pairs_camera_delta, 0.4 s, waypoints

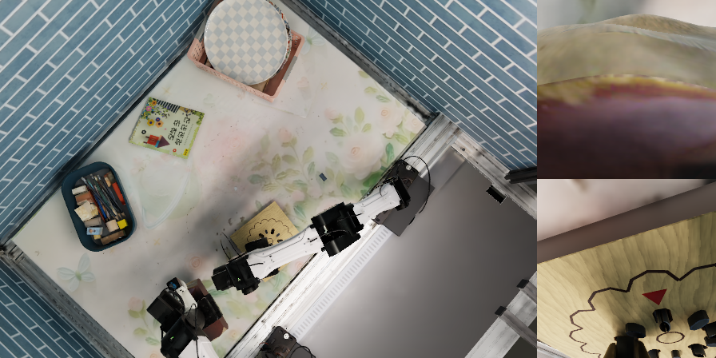R 5 214 1225, 28 -2 96, -35 -93 8, 11. L -186 365 1156, 1 11 99, 84 -55 5, 74. Camera 1283, 0 -9 -100

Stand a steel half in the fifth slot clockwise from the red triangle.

R: position x=+2 y=+0 z=-4 rotation rx=+0.2 ry=+0.3 rz=+0.0 grip=-3 | L: position x=+0 y=+0 z=+0 rotation rx=+0.5 ry=-0.2 rz=+0.1 grip=-40
